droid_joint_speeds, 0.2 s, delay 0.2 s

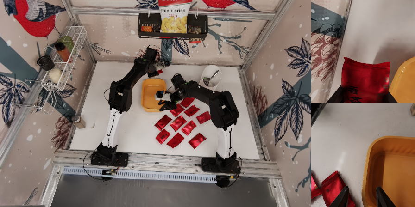R joints 34 119 86 -39 -45 -61, 310 37 93, -21 72 -66, 97 21 -8, 36. L joints -20 139 128 -43 1 55, 573 90 118, 55 -21 -81, -82 -30 -48, 45. Camera -188 40 974, 51 3 -86, 6 -100 0

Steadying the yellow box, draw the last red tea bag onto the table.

[-0.17, -0.39, -0.50, -0.08, -0.05, -0.24, 0.58, -0.17, -0.05, -0.10, 0.07, 0.01, -0.51, 0.51]
